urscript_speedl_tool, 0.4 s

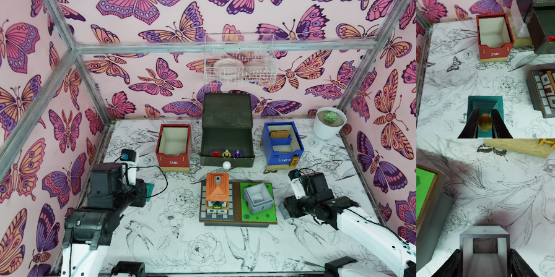R 295 829 380, -15 87 48, 96 0 29, 55. L -214 632 354, 9 66 74, 99 1 -12, 13. Camera 906, -1 77 64, 100 1 0

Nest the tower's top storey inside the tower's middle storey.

speedl(in_tool([0.027, -0.006, -0.117, -0.04, -0.14, 0.01]), a=5) # right
rq_move(120) # right
speedl(in_tool([0.000, 0.000, 0.000, 0.00, 0.00, 0.00]), a=5) # left
rq_move(236) # left
